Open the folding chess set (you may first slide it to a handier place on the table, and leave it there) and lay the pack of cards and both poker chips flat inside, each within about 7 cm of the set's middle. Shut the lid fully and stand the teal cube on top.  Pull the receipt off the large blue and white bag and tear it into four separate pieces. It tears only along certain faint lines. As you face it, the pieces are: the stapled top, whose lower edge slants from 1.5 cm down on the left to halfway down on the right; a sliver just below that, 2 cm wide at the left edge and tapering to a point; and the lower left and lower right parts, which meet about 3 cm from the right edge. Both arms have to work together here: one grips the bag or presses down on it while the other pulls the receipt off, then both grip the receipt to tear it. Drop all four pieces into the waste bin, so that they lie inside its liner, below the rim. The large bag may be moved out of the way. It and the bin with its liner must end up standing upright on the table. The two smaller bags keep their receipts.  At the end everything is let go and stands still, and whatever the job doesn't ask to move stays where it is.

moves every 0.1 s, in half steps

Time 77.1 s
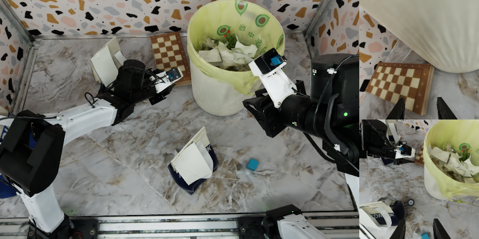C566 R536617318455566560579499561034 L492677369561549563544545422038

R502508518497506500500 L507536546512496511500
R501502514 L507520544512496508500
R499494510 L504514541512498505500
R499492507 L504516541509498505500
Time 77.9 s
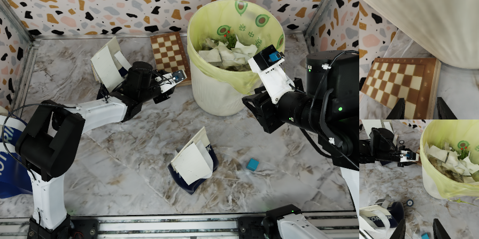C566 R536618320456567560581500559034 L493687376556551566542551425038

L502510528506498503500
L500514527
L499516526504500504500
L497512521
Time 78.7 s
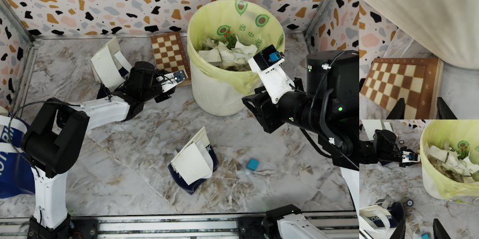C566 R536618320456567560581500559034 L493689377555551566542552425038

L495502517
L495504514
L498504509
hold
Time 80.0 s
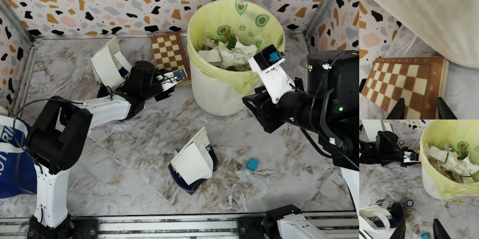C566 R536618320456566561581500559034 L493691380555550567542554427038

L500568492496500504500
L498548490
L497530489
L494518495
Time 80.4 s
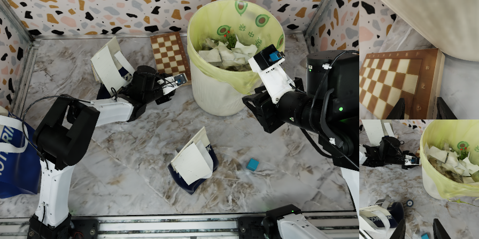C566 R536618320456566561581500559034 L493697381554551567541554426038

L490520502
L487534496493500505500
L487544491490500505500
L489540488490500505500
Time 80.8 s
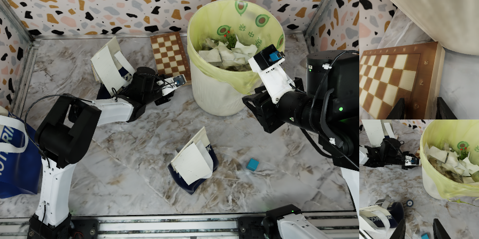C566 R536618320456566561581500559034 L492700381553552567541554426038

L494530486490500505500
L492532485490500505500
L491538484488500505500
L489544479486500506500
L487548478485500508500
L486554477485500508500
L486556477484500509500
L487556475484500509500
L486556477482500508500
L487556475482500508500
L487556475482500508500
L487556475482500508500
L486556477482500508500
L486554477482500508500
L487554475482500508500
L484554464482500508500
L482556454482498508500
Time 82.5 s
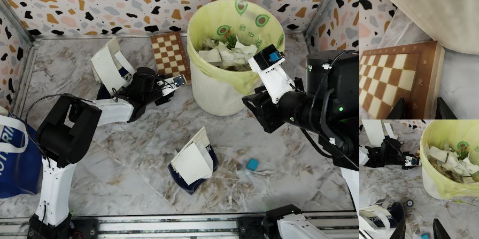C566 R536618320456566561581500559034 L492701381553551567541554427038

L481558443481496510500
L482554436481496510500
L478554419477494511500
L482554403475496513500
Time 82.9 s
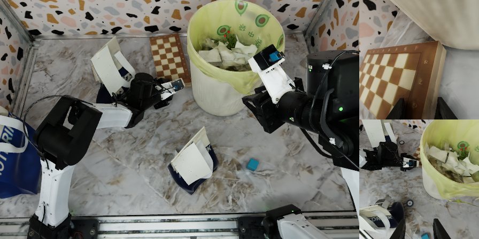C566 R536618320456566561581500559034 L490701377552548570543556429039

L487554392474496511500
L493552384475498510500
L500552382475496510500
L506550382478494510500
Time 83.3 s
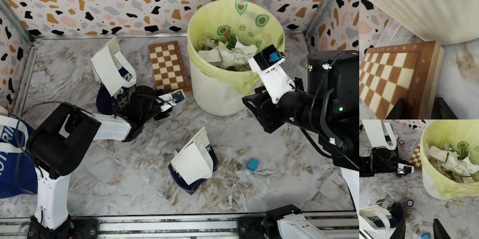C566 R536618320456566561581500559034 L490701366550549572544557430039

L513548383478488510500
L516548386478484510500
L508546410478488510500
L496546435478492510500
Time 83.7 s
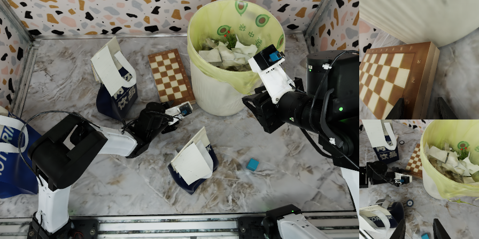C566 R536618320456566561581500559034 L495701356545549575549557434040

L485546454476496508500
L483546458476498508500
L487518464481500507500
L490488472486498504500
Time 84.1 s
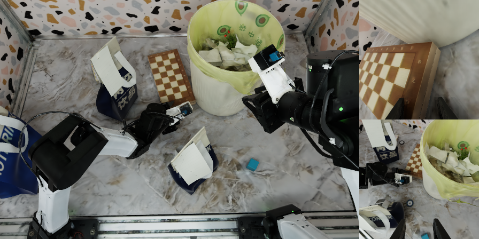C566 R536618320456566561581500559034 L495701355544549575550556434040

L492464479489502506500
L494442489492504506500
L496442499491514513500
L502440507492522517500
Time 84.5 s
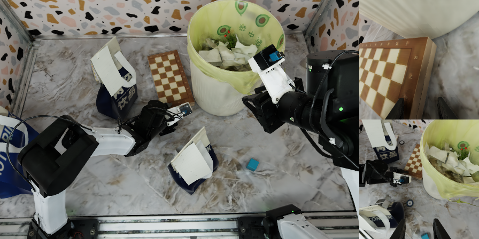C566 R536618320456566561581500559034 L493701353541560569544553428040

L501438514493528520500
L501436514494532522500
L504432514496534523500
L505430512496536523500
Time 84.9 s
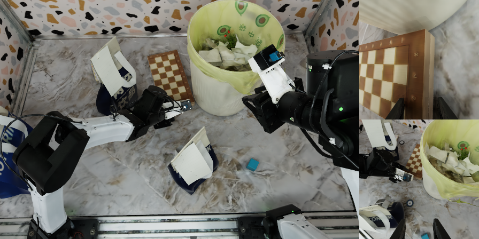C566 R536618320456566561581500559034 L491700356540571558526552418040

L507432507501528514500
L507442501504520504500
L508454494504512498500
L511448499508508494500
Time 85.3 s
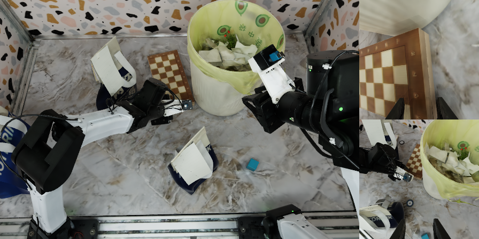C566 R536618320456566561581500559034 L490699355538577551515549414040

L513442506511506491500
L515440510512504489500
L515440510512502489500
L512448511511502491500
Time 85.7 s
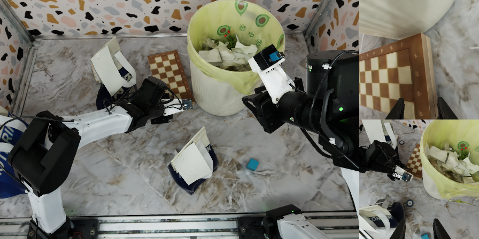C566 R536618320456566561581500559034 L491695355541575552515551415040

L510466509508500494500
L507484507504500496500
L505496507
L504498504
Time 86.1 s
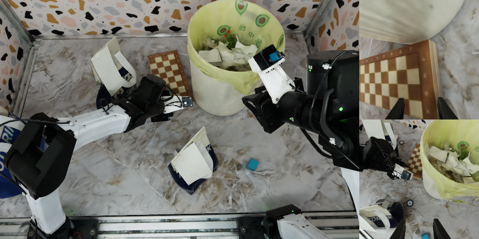C566 R536618320456566561581500559034 L492692356542573553515552416040

L503498505
L502500504
hold
L500504500
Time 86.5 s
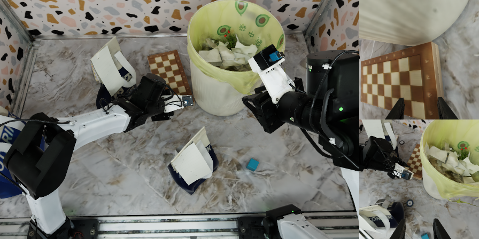C566 R536618320456566561581500559034 L492691356543572554516553417040

L499506499
L499506499
L499506499
L499506499
L499506499
L499506499
L499506499
L499506499
L499506499
L498520496500498497500
L501534493501496493500
L499550489501492490500
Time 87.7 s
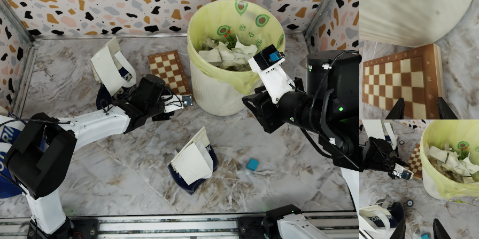C566 R536618320456566561581500559034 L492692357544570556518554418040

L501562484499492489500
L502548489500492492500
L503528494500494494500
L503514505
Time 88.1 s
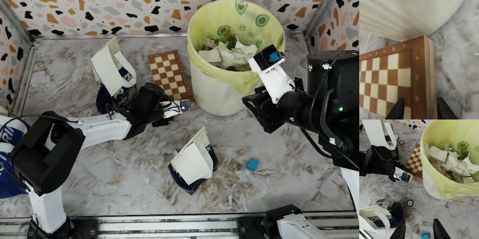C566 R536618320456566561581500559034 L492698356545568557522554418040

L499516513
L493532505496498502500
L493538496493500505500
L491532492493500505500
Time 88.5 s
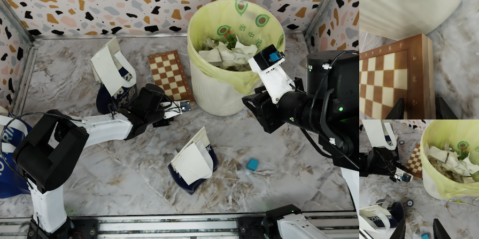C566 R536618320456566561581500559034 L492700356545569557522553418040

L493524493495500503500
L491526492493500505500
L489532488492500506500
L488538487491498508500
L486540485491498508500
L485544484489498509500
L485544484489498509500
L485542484489498509500
L485542484489498509500
L485544484489498509500
L485542484489498509500
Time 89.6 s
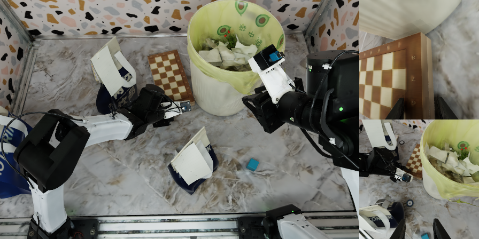C566 R536618320456566561581500559034 L492701356545569557522553418040

L483542483488498508500
L482542481486500509500
L483540480486500509500
L483540480486500509500
L483542468486500509500
L483542458486500509500
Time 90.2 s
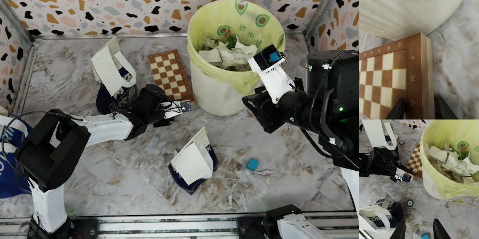C566 R536618320456566561581500559034 L492701357546568557523554419040

L483542447486500509500
L481542437485500511500
L479542430484500512500
L477542423480502514500
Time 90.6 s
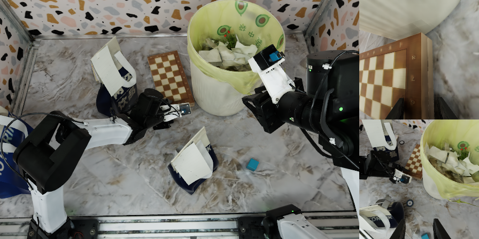C566 R536618320456566561581500559034 L492701355546566560524556421040

L477542421478502513500
L477544418478502513500
L469544405478502513500
L463542397480502514500
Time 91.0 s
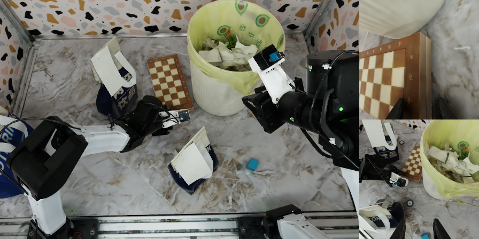C566 R536618320456566561581500559034 L490701348546566560524556421040

L453542391480502514500
L446542393480502514500
L438542399480502514500
L431540403480500514500
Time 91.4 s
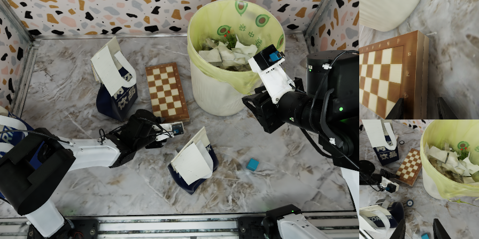C566 R536618320456566561581500559034 L485701337546566559523556420040

L425540409480500514500
L420540415482500514500
L415538424482500514500
L411538429482500514500
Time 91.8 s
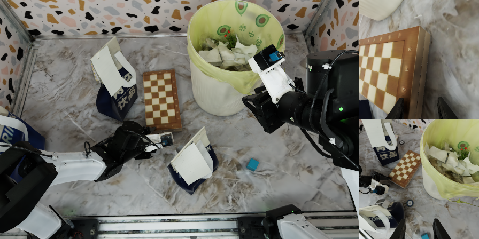C566 R536618320456566561581500559034 L477701329546566559523555420040

L406536440482500511500
L402536447482500511500
L403534456484500512500
L404534460484500512500
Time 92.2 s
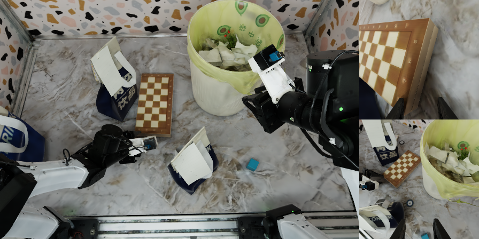C566 R536618320456566561581500559034 L465701326546566559525554420040

L430534464484502512500
L455534463484504512500
L474534463484504512500
L475534465484502512500
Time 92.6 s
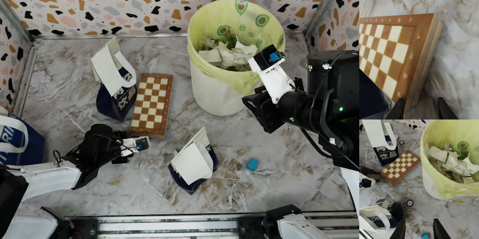C566 R536618320456566561581500559034 L460701326545567559524555420040

L481500473488502508500
L489466479493502505500
L505442497493496499506
L528420525500492492506
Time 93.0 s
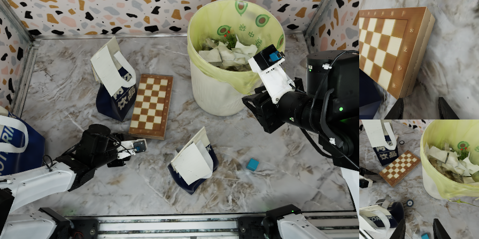C566 R536618320456566561581500559034 L458699323542572555523550416043

L550410561503482484500
L559412575503474481500
L550432564502474483500
L545444564498472485500
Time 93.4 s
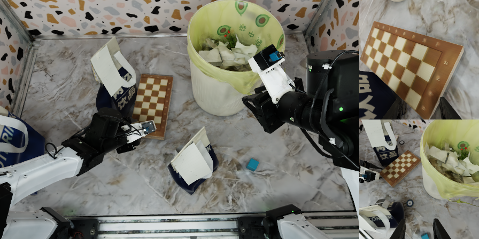C566 R536618320456566561581500559034 L465691332540571557533547418045

L544444568498468485500
L542442567501472484500
L545434573502470480500
L544434574499470480500
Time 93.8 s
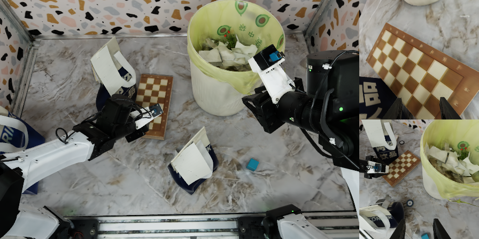C566 R536618320456566561581500559034 L471687341536573559546541421045

L542440570500474482500
L542438573502472480500
L542440573499472480500
L539444567500474482500
